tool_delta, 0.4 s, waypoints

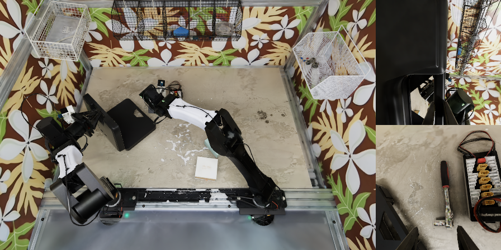R -150 840 587, -19 76 62, 98 20 5, 49. L -373 716 468, 51 14 84, 11 -99 10, 13. Camera 928, -1 87 49, 100 2 0

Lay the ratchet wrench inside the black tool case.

R501512511489499483501 L496498501500497498487
